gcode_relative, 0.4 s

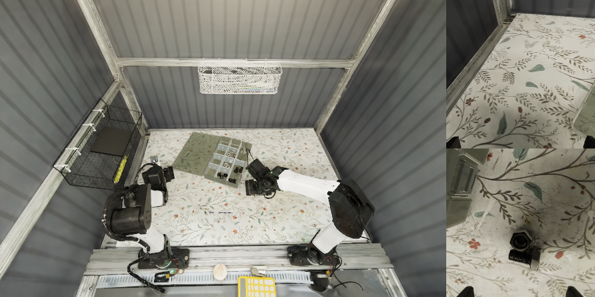R 272 -90 67, 28 13 -95, 5 -99 -12, 69. L 389 393 81, 85 33 -42, 33 -94 -9, 94. Camera -129 71 877, 63 -1 -77, -2 -100 0

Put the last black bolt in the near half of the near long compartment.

T1 G91 G1 X-0.3 Y-0.3 Z0.3 A0.0 B0.0 C0.0 S70.2
